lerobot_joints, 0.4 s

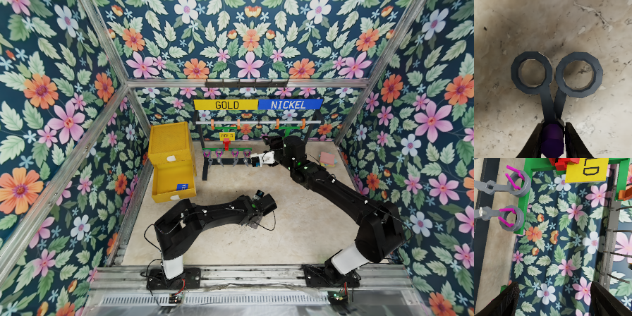R joints 29 91 73 -1 0 -89, 446 -63 282, 83 44 -33, 29 15 94, 71. L joints -61 103 69 -44 -19 -29, 228 13 57, 37 0 -93, -47 -87 -18, 20. Camera -117 68 886, 63 -1 -77, -1 -100 0
{"right_j1.pos": 28.7, "right_j2.pos": 90.7, "right_j3.pos": 72.7, "right_j4.pos": -0.6, "right_j5.pos": 0.4, "right_j6.pos": -89.1, "right_grip.pos": 80, "left_j1.pos": -61.1, "left_j2.pos": 103.4, "left_j3.pos": 69.0, "left_j4.pos": -43.6, "left_j5.pos": -19.0, "left_j6.pos": -28.8, "left_grip.pos": 22}

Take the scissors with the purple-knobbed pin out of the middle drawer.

{"right_j1.pos": 28.7, "right_j2.pos": 90.7, "right_j3.pos": 72.7, "right_j4.pos": -0.6, "right_j5.pos": 0.4, "right_j6.pos": -89.1, "right_grip.pos": 81, "left_j1.pos": -62.3, "left_j2.pos": 110.1, "left_j3.pos": 74.6, "left_j4.pos": -42.1, "left_j5.pos": -19.1, "left_j6.pos": -28.8, "left_grip.pos": 11}
